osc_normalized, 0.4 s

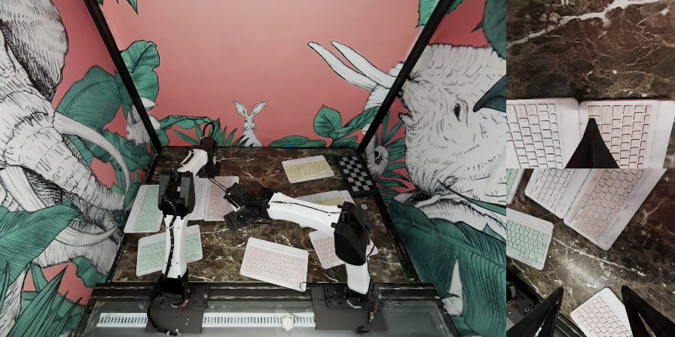R 236 110 115, 21 34 -92, 57 -81 -17, 79. L 511 251 36, 25 0 -97, 0 -100 0, 0. Camera -132 60 869, 64 -1 -77, 0 -100 1

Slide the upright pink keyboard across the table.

[0.000, 0.000, 0.000, 0.000, 0.000, 0.000, -0.76, 0.004, -0.001, 0.001, 0.007, -0.001, -0.002, 1.00]
